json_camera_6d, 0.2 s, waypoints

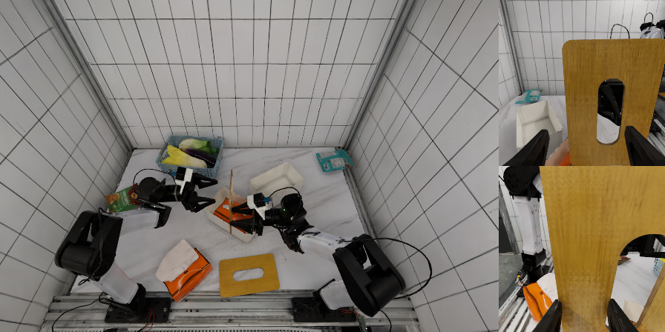R -48 160 724, -100 -2 -3, 0 -74 67, 44. L -121 83 753, 99 -6 -9, -1 75 -66, 69. Camera 885, 0 -65 -76
{"right": {"position": [-0.048, 0.160, 0.724], "rotation": [0.036, -0.667, -0.744, -0.003, -0.745, 0.667], "gripper": 0.044}, "left": {"position": [-0.121, 0.083, 0.753], "rotation": [-0.106, -0.656, -0.747, -0.009, 0.752, -0.659], "gripper": 0.069}}

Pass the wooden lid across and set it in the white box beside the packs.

{"right": {"position": [-0.048, 0.160, 0.724], "rotation": [0.038, -0.666, -0.745, -0.003, -0.746, 0.666], "gripper": 0.000}, "left": {"position": [-0.115, 0.082, 0.753], "rotation": [-0.107, -0.657, -0.746, -0.008, 0.751, -0.660], "gripper": 0.068}}
